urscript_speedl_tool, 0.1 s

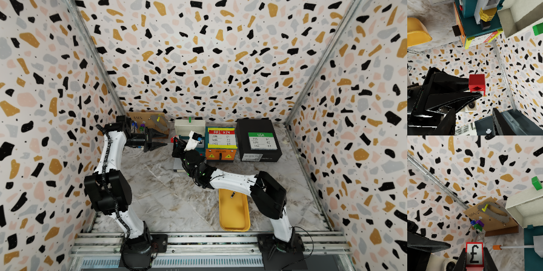R -113 633 486, -47 -2 88, 62 71 34, 18. L -171 621 475, 90 34 26, -16 -30 94, 41. Camera 905, 1 78 63, 100 -2 0

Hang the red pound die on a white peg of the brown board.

speedl(in_tool([0.006, -0.009, -0.006, 0.03, 0.00, 0.01]), a=5) # right
rq_move(226) # right
speedl(in_tool([0.000, 0.000, 0.000, 0.00, 0.00, 0.00]), a=5) # left
rq_move(141) # left
